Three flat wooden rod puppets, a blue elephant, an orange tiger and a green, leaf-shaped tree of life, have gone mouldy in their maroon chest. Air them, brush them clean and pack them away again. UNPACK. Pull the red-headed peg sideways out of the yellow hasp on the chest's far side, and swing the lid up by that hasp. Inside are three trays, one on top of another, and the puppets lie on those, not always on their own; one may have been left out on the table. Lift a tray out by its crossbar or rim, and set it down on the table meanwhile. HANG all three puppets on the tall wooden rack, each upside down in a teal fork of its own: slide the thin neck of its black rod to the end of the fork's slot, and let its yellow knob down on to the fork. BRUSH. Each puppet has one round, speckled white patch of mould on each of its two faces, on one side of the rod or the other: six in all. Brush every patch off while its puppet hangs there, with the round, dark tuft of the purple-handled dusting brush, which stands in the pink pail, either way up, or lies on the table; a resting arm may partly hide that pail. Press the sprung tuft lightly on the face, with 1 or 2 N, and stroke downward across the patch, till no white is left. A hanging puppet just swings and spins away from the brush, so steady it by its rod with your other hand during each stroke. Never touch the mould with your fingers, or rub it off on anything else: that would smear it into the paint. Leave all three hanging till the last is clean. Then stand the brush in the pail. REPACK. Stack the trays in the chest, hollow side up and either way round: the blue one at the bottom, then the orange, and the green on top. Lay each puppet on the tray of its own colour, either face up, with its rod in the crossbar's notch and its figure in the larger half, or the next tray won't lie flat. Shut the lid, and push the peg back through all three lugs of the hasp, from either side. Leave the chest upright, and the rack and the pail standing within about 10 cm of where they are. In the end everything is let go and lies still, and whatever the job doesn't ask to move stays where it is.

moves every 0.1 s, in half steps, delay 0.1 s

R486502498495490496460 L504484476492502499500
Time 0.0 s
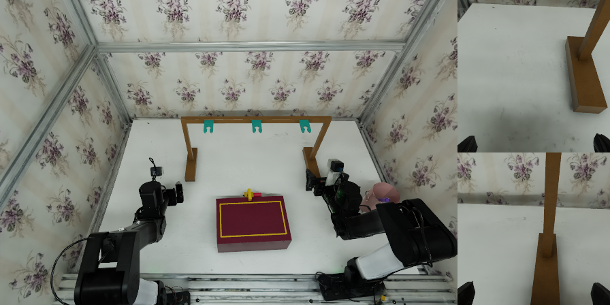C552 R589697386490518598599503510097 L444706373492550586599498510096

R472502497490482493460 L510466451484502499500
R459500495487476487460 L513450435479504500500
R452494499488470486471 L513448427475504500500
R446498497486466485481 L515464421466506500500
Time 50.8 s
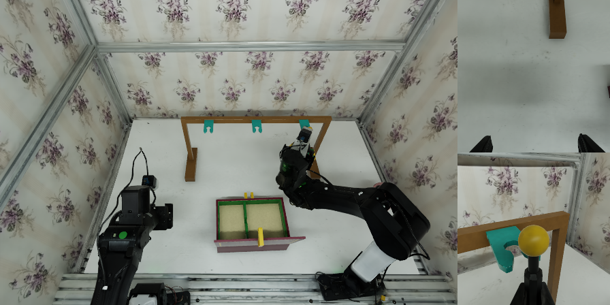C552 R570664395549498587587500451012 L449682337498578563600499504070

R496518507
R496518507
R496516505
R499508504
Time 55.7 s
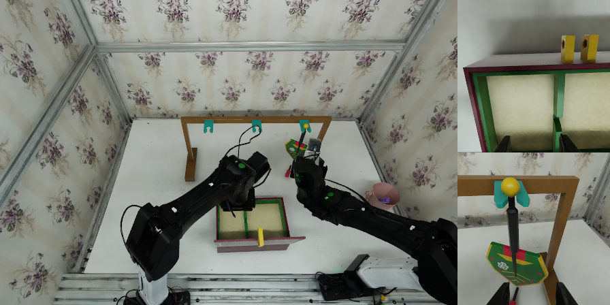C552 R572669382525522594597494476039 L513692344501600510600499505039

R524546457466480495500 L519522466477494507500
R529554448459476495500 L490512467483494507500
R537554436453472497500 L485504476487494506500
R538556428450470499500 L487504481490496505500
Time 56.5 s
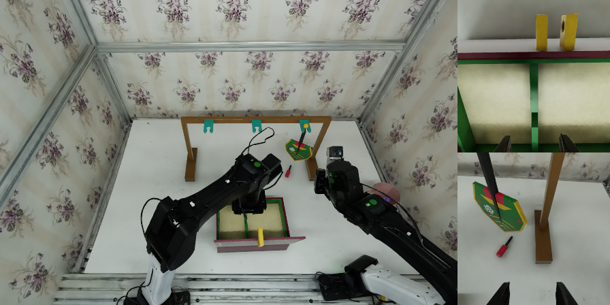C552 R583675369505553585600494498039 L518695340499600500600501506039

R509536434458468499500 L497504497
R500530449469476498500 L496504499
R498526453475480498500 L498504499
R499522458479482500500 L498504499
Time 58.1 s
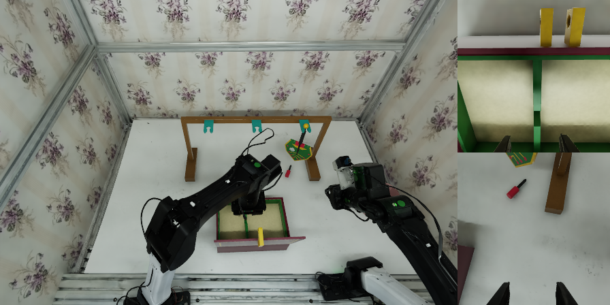C552 R588681355488576564598500519039 L518695340498600499600502507039

R499504491
R499502496
hold
hold
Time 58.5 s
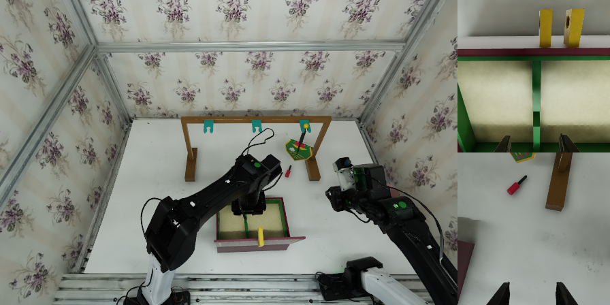C552 R589681353488577563598500520039 L518695340498600499600502507039

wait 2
L501518511
L500532519503502499500
L500542525
L502542528
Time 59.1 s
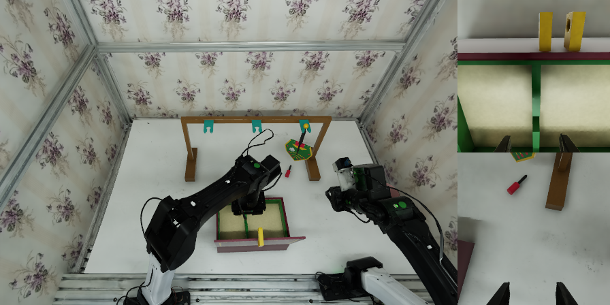C552 R589681353488577563598500520039 L518698340499600500600501507038

L505530525
L505526516
L503524509
L500526506
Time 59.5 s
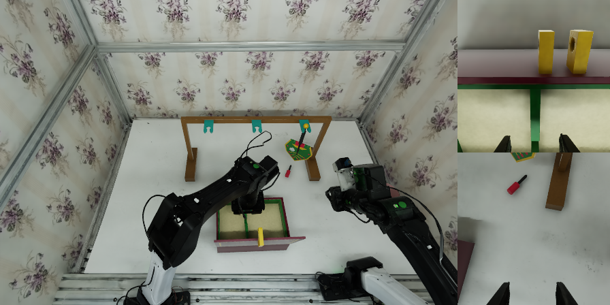C552 R589681353488577563598500520039 L518702343499600500600501507038

L501528504
L501528504
L500528506
L502524507
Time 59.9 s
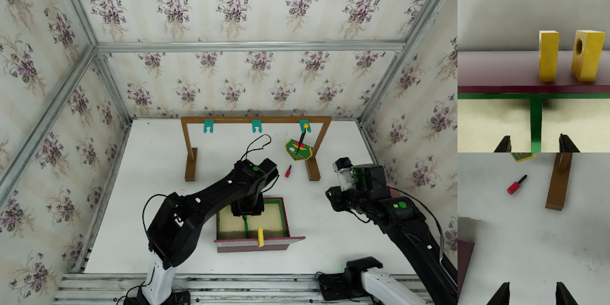C552 R589681353488577563598500520039 L518705343499600500600501507038

L502518507
L501512504
L499510504
L499510504
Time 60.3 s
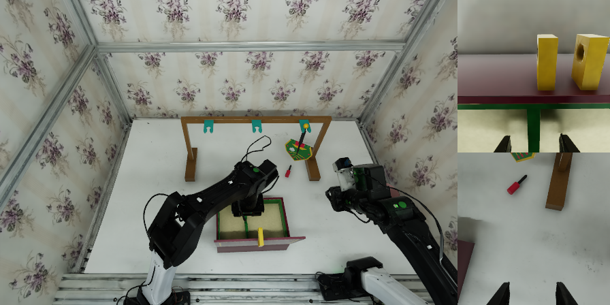C552 R589681353488577563598500520039 L518706343500600501600500507038

L499508502
L497506501
hold
hold
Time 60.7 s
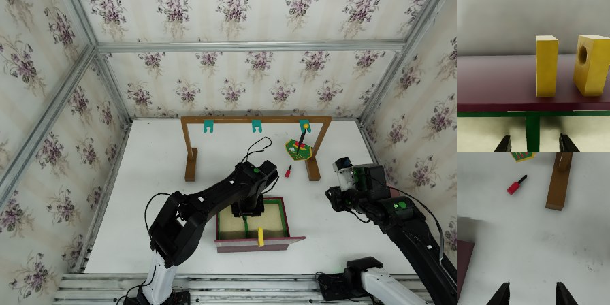C552 R589681353488577563598500520039 L518708343499600500600501506038

hold
L497498501502500501462
L499498502503500499462
L500498500503500499486
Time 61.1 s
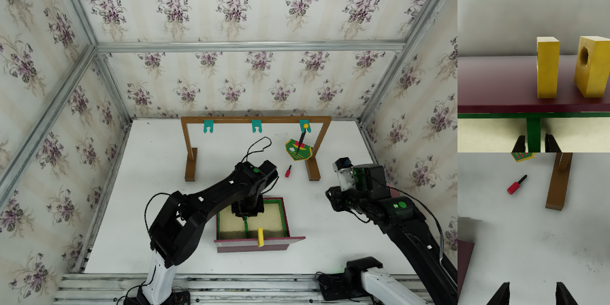C552 R589681353488577563598500520039 L518708344499600500600501506012

L499498502503502499493
L499498502502502501493
L499498502502502501493
L499476502
L499452502
L499430502
L499414502
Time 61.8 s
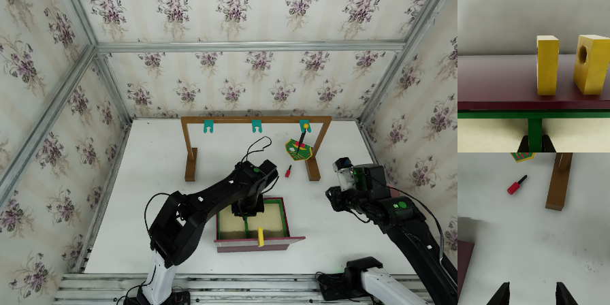C552 R589681353488577563598500520039 L518706343499600500600501506008

L473418506
L446428512501500498493
L439444508
L428448502
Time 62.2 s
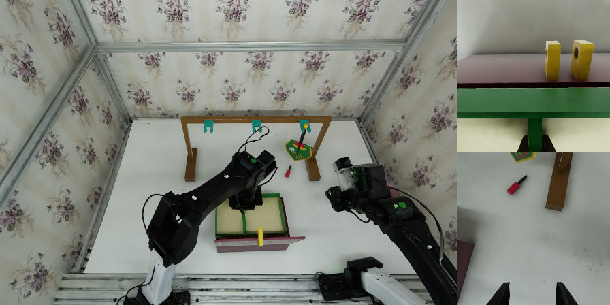C552 R589681353488577563598500520039 L514698346498600500600502506008

L426456495502504494493
L417466490500504494493
L441470496502504494493
L444474497502504492493
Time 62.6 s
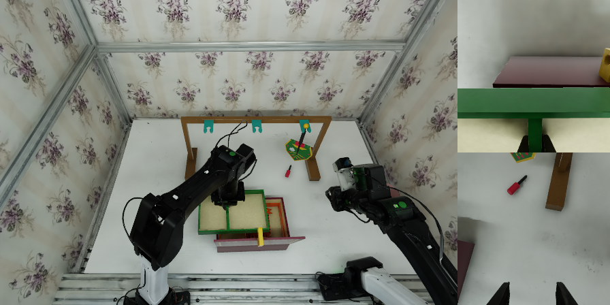C552 R589681353488577563598500520039 L502696347497600498600503508008

L445478495503506490493
L427480493501504490493
L446474497504502489493
L450474499504504487493
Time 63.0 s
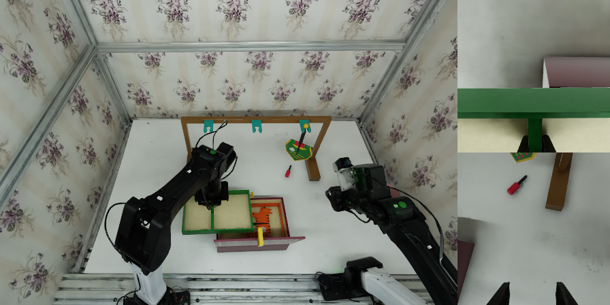C552 R589681353488577563598500520039 L488696347497600496600503508008

L449478496504506487493
L435482492504506489493
L451480497506504489493
L454482493506506489493
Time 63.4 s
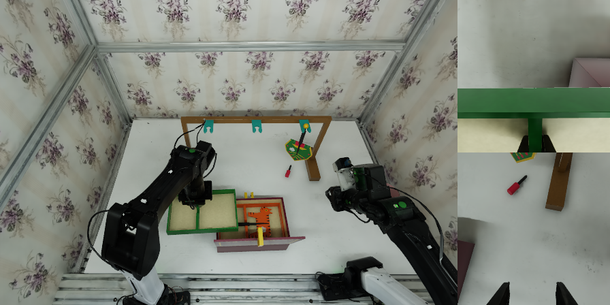C552 R589681353488577563598500520039 L476696346499600496600501509008

L450486492506508487493
L432490489506506487493
L450486492507504490493
L461498490509508492493
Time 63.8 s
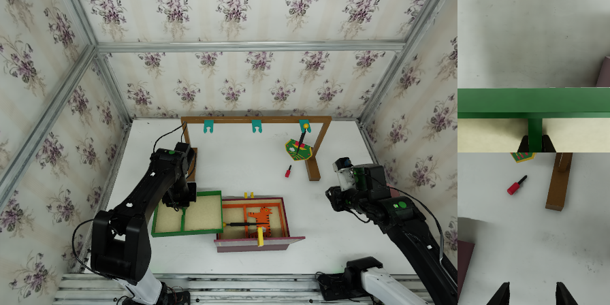C552 R589681353488577563598500520039 L464697345501600495600499510008

L464512486509510492493
L452526478508510494493
L463514490508506494493
L476522496511506497493
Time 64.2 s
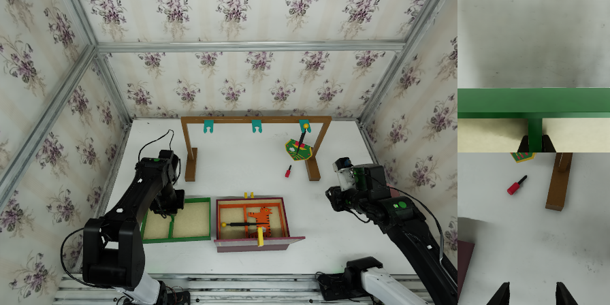C552 R589681353488577563598500520039 L455702340502600494600499508008

L484534499513508500493
L480548489510506503493
L482532498510504503493
L488524511514504502493
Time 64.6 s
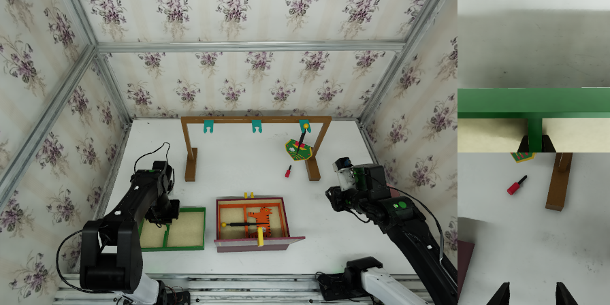C552 R589681353488577563598500520039 L451711335501600492600500505008

L494520517515504500493
L496524511513502500493
L498518512510502501493
L500508515511500499493
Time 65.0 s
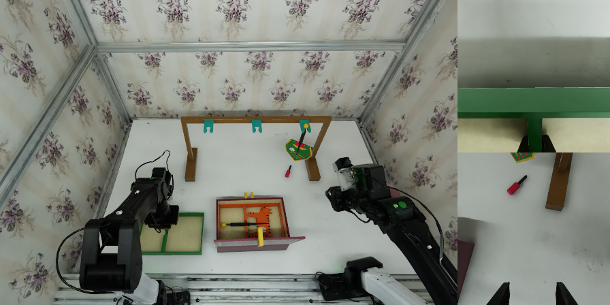C552 R589681353488577563598500520039 L450717335499600494600501503008

L503506518509500499493
L504508514507500498493
L505510510
L504512508
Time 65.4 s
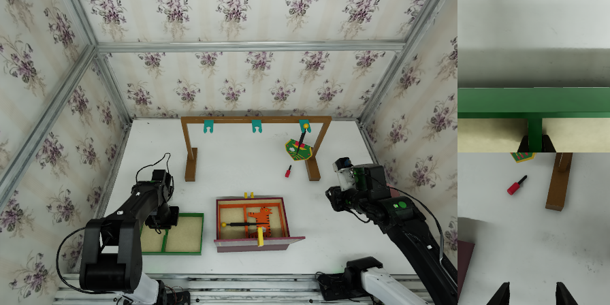C552 R589681353488577563598500520039 L449719336498600497600502503008

L504514508
L506512508
L506506508
L506500508
